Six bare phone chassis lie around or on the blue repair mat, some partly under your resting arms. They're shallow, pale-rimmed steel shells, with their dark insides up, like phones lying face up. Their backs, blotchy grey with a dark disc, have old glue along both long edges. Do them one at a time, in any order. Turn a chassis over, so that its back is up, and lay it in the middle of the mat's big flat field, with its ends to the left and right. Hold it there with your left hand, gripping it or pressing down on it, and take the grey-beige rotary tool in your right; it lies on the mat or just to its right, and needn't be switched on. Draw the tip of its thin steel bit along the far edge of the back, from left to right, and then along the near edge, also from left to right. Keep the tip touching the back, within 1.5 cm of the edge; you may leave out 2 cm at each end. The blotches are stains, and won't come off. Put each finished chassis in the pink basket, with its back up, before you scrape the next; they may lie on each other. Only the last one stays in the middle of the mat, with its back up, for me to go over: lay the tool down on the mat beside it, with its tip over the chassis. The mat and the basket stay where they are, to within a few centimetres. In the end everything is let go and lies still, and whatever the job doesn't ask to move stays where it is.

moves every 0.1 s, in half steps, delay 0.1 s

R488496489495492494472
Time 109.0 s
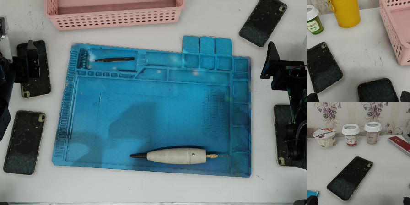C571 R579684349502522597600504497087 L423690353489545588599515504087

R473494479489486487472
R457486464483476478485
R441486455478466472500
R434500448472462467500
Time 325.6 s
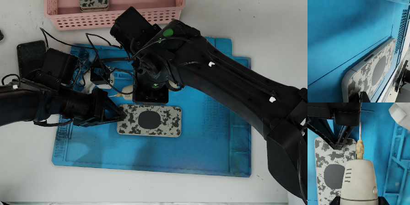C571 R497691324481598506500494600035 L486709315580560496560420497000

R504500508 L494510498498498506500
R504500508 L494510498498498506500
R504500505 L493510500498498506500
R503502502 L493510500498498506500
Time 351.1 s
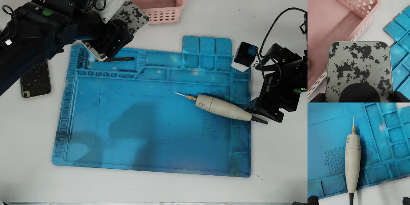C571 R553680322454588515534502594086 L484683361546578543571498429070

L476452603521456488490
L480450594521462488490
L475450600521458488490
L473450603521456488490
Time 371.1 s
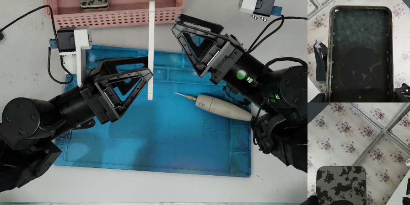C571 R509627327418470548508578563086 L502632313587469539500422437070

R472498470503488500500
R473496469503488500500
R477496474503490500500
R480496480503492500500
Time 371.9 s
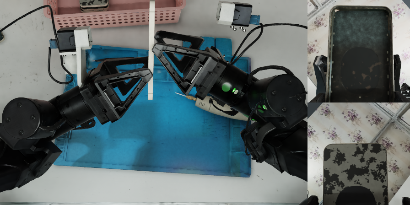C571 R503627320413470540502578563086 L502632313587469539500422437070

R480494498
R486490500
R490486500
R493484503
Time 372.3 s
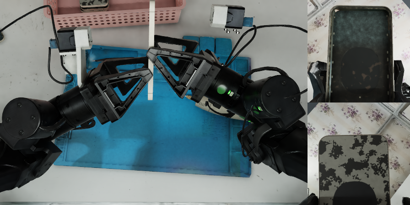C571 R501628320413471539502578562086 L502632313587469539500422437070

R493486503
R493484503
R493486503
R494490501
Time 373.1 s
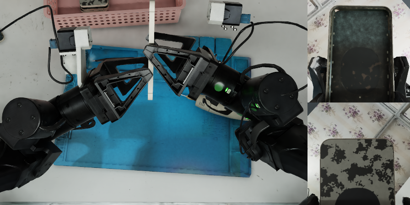C571 R500627320412471538502577563086 L502632313587469539500422437070

R501496498
R501496498
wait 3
R502498501500500500460
R502498501500500500460
R502498501500500500460
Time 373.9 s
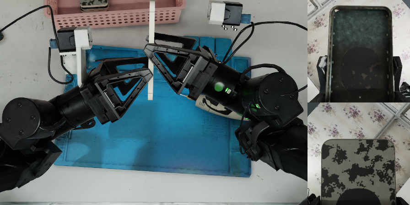C571 R500626320413470538502577564071 L502632313587469539500422437070

R502498501500500500460
R500498500500500500460
L499500502500500500518
L499500502500500500518
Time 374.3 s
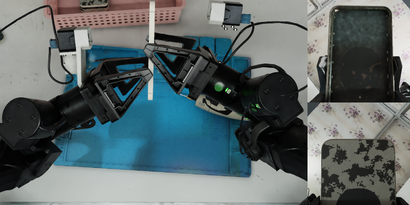C571 R500626320413470538502577564071 L502632313587469539500422437071

L500500500500500500516
hold
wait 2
R526518499501496491490 L487502501
R551534497504492483490 L477502501
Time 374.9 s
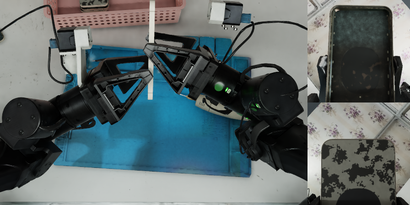C571 R500626320412470538501577564071 L502632313587469539500423437086

R548534495506492485490 L480502498
R532558486507486473490 L463502493
R508578479509480463490 L452506488
R497596476512476452490 L437514489495504504500
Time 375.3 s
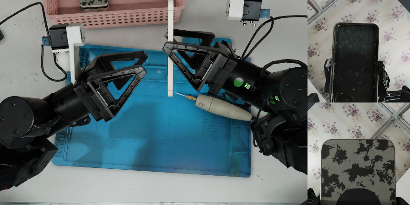C571 R507628321410475535506573568071 L498631315585467540501424436086

R494602481514476449490 L435520488491508506500
R488604479516474447490 L440532487485512511460
R485600480516474447490 L447546489478514517460
R486596485517476448490 L462556488475518521460
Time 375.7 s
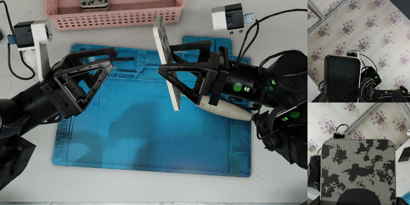C571 R506641318402497521515564576071 L485630316585468542504424435047

R488600486516476447490 L477564488471518524460
R489608487514476446490 L488568489468520524463
R489612485512476445490 L491568491468518524484
R491614481511476447490 L490562493471516524500
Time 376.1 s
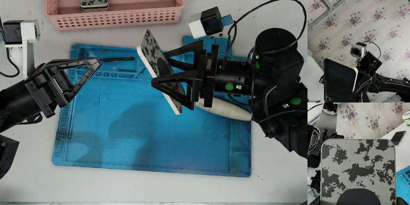C571 R504650319402516515521552583071 L481635316589479540508420441000

R492612477511476447490 L490552493474514523500
R493612475514476446490 L490544493478514524500
R495608477514476446490 L490542493479514522500
R496606478514476446490 L489546492478514524500
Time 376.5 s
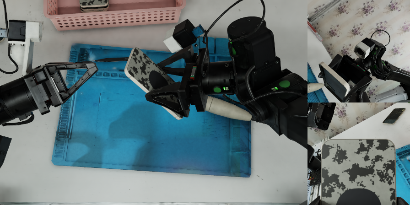C571 R502663318408538507523538590071 L479641317592493538514415450000

R500606480514478446490 L489548492478514524500
R500604480514478446490 L487546491478512524500
R501602481515478444490 L487546491479512522500
R503600482515478444490 L485550490477512523500
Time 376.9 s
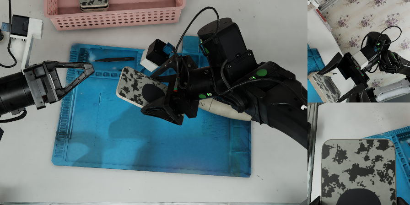C571 R499677316421562502519522596071 L477646318593507535523413456000

R504600483515480444490 L485554490475514521500
R509606484513482448490 L487552488476514520500
R512612487512482449490 L486548485477514518500
R514598490507486459490 L488538482481512513500
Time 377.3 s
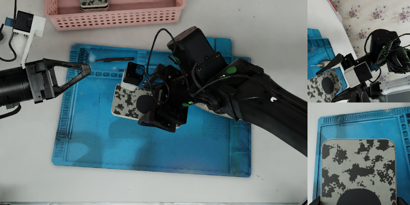C571 R498690314438579501512508599071 L475652319593521530531412463000

R515596493506490465490 L488534482481510513500
R513596492506490470490 L490532480481510513500
R510586493505492476490 L490528483483510510500
R509580491503494482490 L489532485482510512500
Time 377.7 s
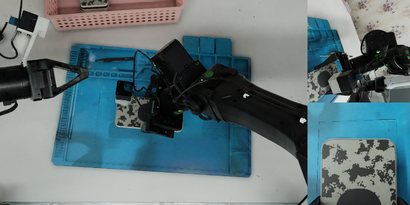C571 R498702315451587502508502600071 L473655320592529526537413468000

R513574489499496487490 L486536485480510515500
R515558486497498490490 L485536487478510517500
R516546482493498493490 L483538486477510518500
R512532479492498494490 L483546483477510518500
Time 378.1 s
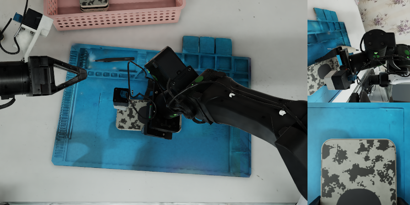C571 R498707316453588504507499600071 L472659321590537521542414471000

R512530479492498494490 L486550482476508520500
R513530478492498494514 L492556480476508520500
R513530478490498493512 L498560482476508520500
R513500478492500494511 L508566481478508517500
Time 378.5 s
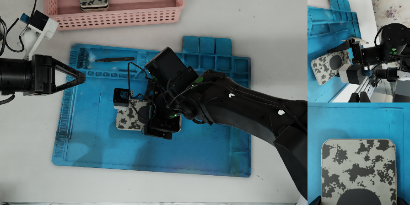C571 R499709315454589504506498600082 L470667321586549514551417478000

R510462483493500495500 L518570481480508515500
R514428488 L523562482485506511500
R517398497499504502500 L523558482487502508500
R517382504503504507500 L522556483487498505500
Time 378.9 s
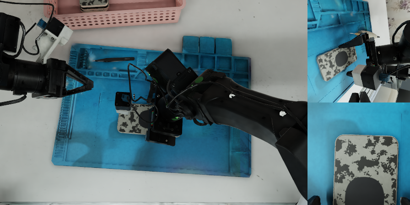C571 R500706313457590501506502600082 L473674321583555508556420479000

R541400507503508510477 L523554485486498502500
R568424512502514511477 L524552487487498501500
R583442515501516513487 L525552486487496501500
R589462509501516516500 L525550486488496499500
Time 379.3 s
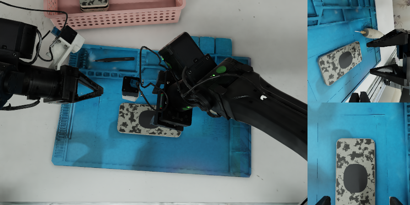C571 R507691317451587509513497599059 L478682320582557507557421479000

R586472507502514518500 L526548487488496499500
R585478509503514520500 L527546490490496500500
R577480516508514523500 L525544489490496500500
R566484518510512524500 L521538488491496499500
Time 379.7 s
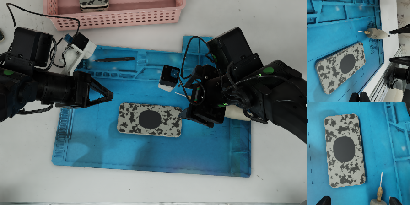C571 R523690319447584515524498597059 L482688320582557507557421480000

R556488515511510523500 L514534488491496499500
R542486513510506520500 L509530487490496500500
R523482509508502516500 L506524485490498500500
R517484507508500516500 L504524483488498499500
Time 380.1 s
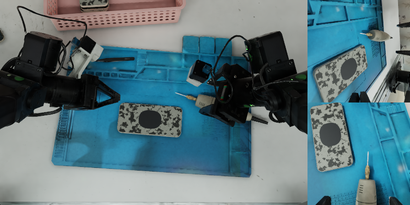C571 R532691322443580521531498595059 L485690320582557508557421479000

R515490506508500513500 L503524482487498501500
R518494503506502512500 L502526480487498501500
R515492503506502512500 L501524478487500501500
R512490504506502512500 L499524477487500501500
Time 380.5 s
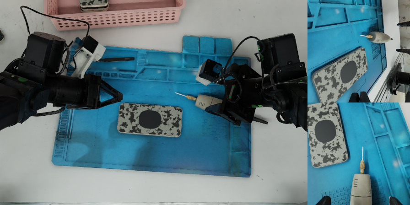C571 R535693322441577522533498595059 L486691321582557508557420479000

R512490504507502510500 L499524477487500501500
R512490504507502510500 L499522477487500501500
R512490504506502509500 L500522476487500501500
R508486503506500509500 L499522477487498501500
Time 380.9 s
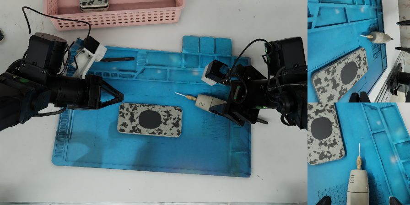C571 R537694323440576524534497594059 L486692321582556508557420479000

R502484501504500508500 L497522476486498502500
R498486499503498507500 L496520478486498502500
R498486499503500507500 L496518478487500501500
R500488497503500507500 L496518478487500501500
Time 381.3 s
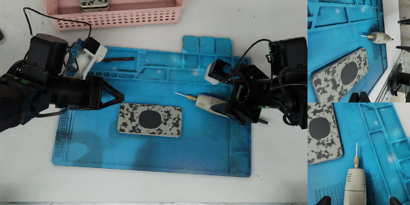C571 R538694324439575525534496594059 L486692321582557509557420480000

R500488497503500507500 L497516480487500501500
R500488497 L499510484490500500500
R500490500 L500504490494502498500
R500494500 L501502491
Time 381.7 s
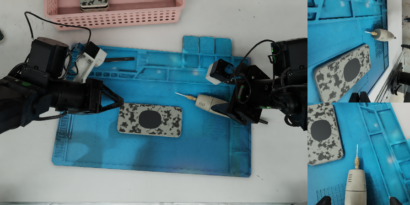C571 R538692323437573526534496594059 L486694319581558507558420483000

L500500493
L501498496
hold
hold
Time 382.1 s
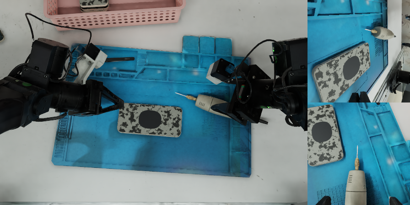C571 R538692323437573526534496594059 L486695318582557505557420484000

hold
hold
hold
R500520503503502500500 L499526502495502504500
R499540504506502499500 L500552500488502506500
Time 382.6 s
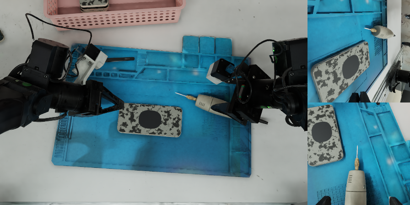C571 R538692323437573526534496594059 L486695318582557504557419485000

R500554507508504499500 L498570496484504508500
R498556513511504498500 L498568496484502508500
R497538518508504499500 L500552503489502505500
R500518520508504499500 L503542507492502504500
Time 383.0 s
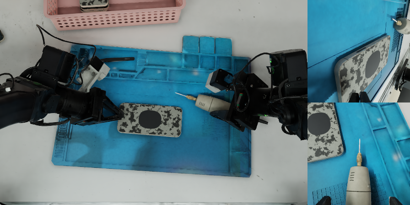C571 R538699322436572528534494594059 L485707315579562496561421495000

R500506520506504499500 L504522512
R501506513 L502512514
R500524503493504495500 L497514510504498508500
R501536496488504496500 L496514509504498508500
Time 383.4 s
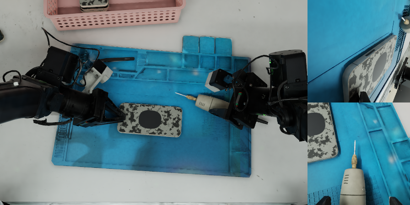C571 R538700324436570531535491593059 L486709315580560492560420497000

R502542494485504494500 L496514509504498508500
R503534495486504495500 L496512509504498508500
R503530495488502496500 L496512509504498508500
R502528497490502497500 L496512509503498507500
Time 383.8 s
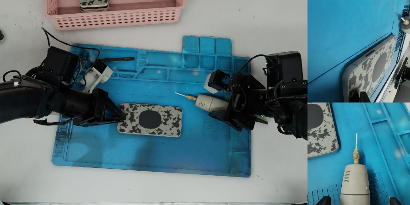C571 R538704323437573527535496593059 L486709315580560492559420497000

R501526498491502496500 L494512508503498507500
R500524500491502496500 L494512505503498507500
R502524501491502496500 L493510503501498506500
R500520503492502497500 L493510503501498506500
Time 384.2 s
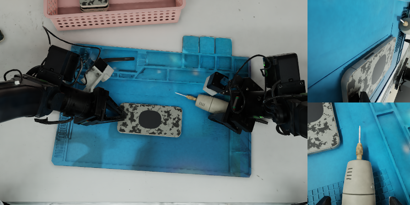C571 R538708322438575523535500594059 L487709316580560493559420496000

R501512506495502497500 L493510503501498506500
R501506508 L493510503500498507500
R500502510 L493510503500498507500
R500502510 L492510501500498507500
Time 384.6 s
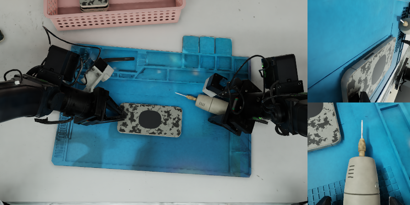C571 R538709321438576522535502594059 L487709316580560493560420496000

R500504510 L493510500500498507500
R500502507 L493512500500498507500
R499502504 L493510500498498506500
L491510499498498506500
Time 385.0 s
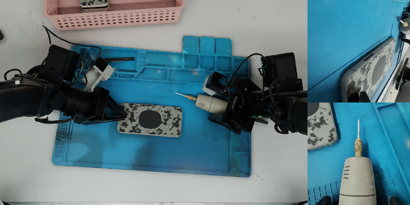C571 R539710323439576522536501593059 L487709316580560493560420496000

L493510500498498506500
L491510499498498506500
L491510499498498506500
L491510499498498506500
L491510499498498506500
R500500500500500500460 L491510499498498506500
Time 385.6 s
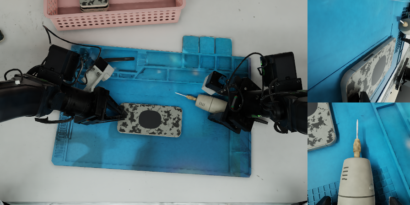C571 R538710323440576522536501593059 L487709316580560493560420495000

R498500499500500500460 L491510499498498506500
R500500500500500500460 L491510499498498506500
R500500500500500500465 L491510499498498506500
R500500500500500500465 L491510499498498506500
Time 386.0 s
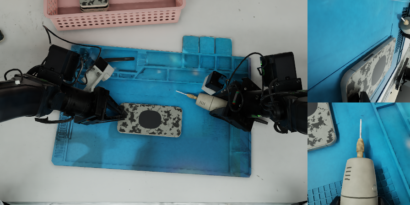C571 R538710323440576522536502593035 L487709316580560493560420495000

R500500500500500500465 L491510499498498506500
R500468500 L491510499498498506500
R500438500 L491510499498498506500
R482404502500496490490 L491510499498498506500
R467384501500492480490 L491510499498498506500
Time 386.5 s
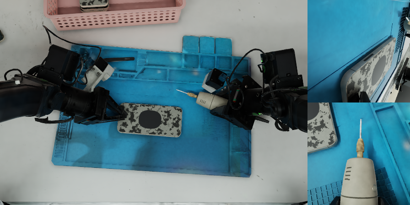C571 R538706324440577522536501593035 L487709316580560493560420495000

R449412496494488467490 L491510499498498506500
R450452487488490455490 L491510499498498506500
R457486481484494447490 L491510499498498506500
R463500483482496443490 L491510499498498506500
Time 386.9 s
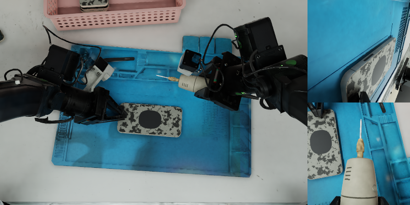C571 R524688326451585519524493597035 L487709316580560493560420495000

R463500491485496442490 L491510499498498506500
R458494497489494443490 L491510499498498506500
R479498495491498457490 L491510499498498506500
R480510490493496468490 L491510499498498506500
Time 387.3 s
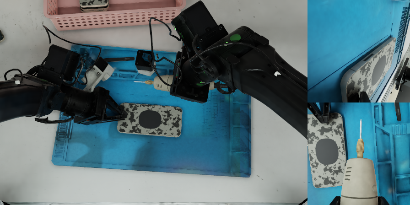C571 R513687327470594513516492598035 L487709316580560493560420495000

R482518487493496475490 L491510499498498506500
R469518495496492482490 L491510499498498506500
R463514496498492486490 L491510499498498506500
R475508494497494490490 L491510499498498506500
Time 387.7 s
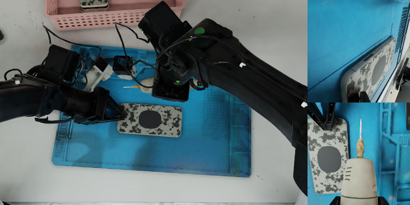C571 R505690326480598509509492599035 L487709316580560493560420495000

R483504500497496493490 L491510499498496506500
R487504501499496494490 L491510499498496506500
R488506499499496494490 L491510499498498506500
R490508497 L491510499498498506500
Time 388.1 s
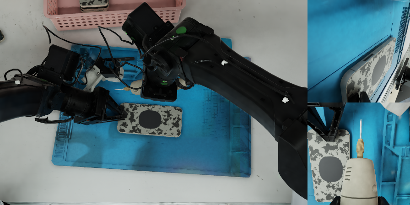C571 R501691326481598509507492599035 L487709316580560493560420495000

R490506497 L493510500498498506500
R490506500500498497490 L491510499498496506500
R490504500500498497490 L491510499498496506500
R493504500 L491510499498498506500
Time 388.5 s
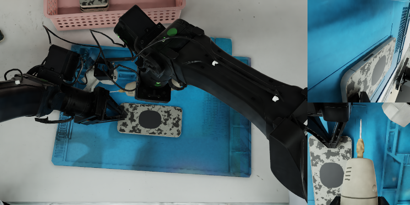C571 R499692326482598508505493600035 L487709316580560493560420495000

L491510499498498506500
L491510499498498506500
R504500501 L491510499498498506500
R504498501 L491510499498498506500
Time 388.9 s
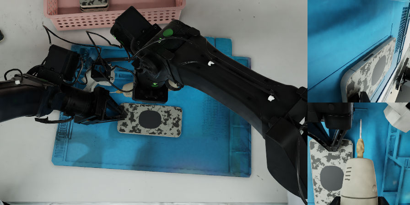C571 R498692326482598508504493600035 L487709316580560493560420495000

R504500501 L491510499498496506500
R504500501 L491510499498496506500
R504502501 L491510499498496506500
L491510499498498506500
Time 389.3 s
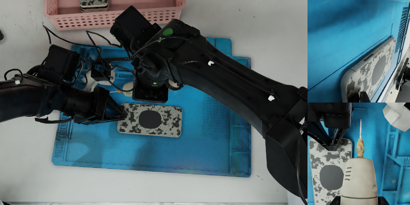C571 R498692326482598508504493600035 L487709316580560493560420495000

L491510499498496506500
L491510499498496506500
L491510499498496506500
R521514488493500495490 L491510499498496506500
R540528475490502490490 L491510499498496506500
R544530470488502489490 L491510499498498506500
R541526470490500490490 L491510499498496506500
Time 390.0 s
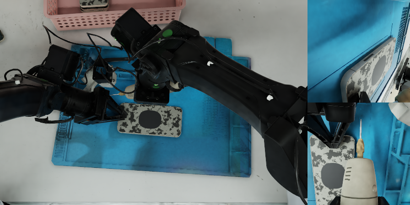C571 R501696323487599504504496600035 L487709316580560493560420495000

R526506484 L491510499498496506500
R517498493 L491510499498498506500
R513494495 L491510499498498506500
R512492496 L491510499498496506500
